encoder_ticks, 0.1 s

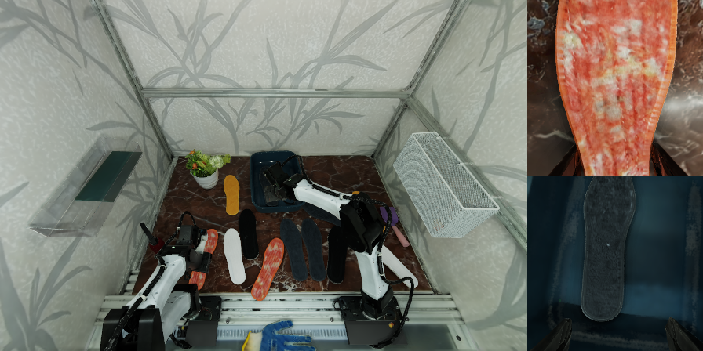R joints 40 122 97 -36 16 24, 429 -4 98, 53 9 -84, 21 -98 3, 78. L joints 2 55 18 -41 1 8, 153 301 14, 21 -2 -98, -12 -99 0, 55. Camera -119 57 878, 64 0 -77, 0 -100 0
2505,3435,3151,1638,2229,2317,78,2074,2670,2255,1584,2056,2135,55

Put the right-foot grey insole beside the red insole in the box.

2523,3341,3064,1629,2234,2357,78,2075,2681,2246,1610,2052,2130,41
